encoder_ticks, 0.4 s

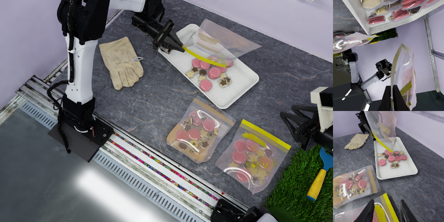R joints -15 72 57 -53 -61 -65, 280 -229 216, 42 80 -43, 88 -47 -2, 38. L joints 1 120 84 -59 77 -67, 375 142 138, -1 -98 -21, 95 -7 30, 4. Camera -89 -78 712, 37 22 -90, 53 -85 1
1875,2866,2692,1446,1351,1313,38,2057,3418,3001,1379,2928,1291,4

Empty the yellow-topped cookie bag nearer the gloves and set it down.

1875,2866,2692,1446,1351,1313,38,2118,3317,2900,1559,2863,1259,0
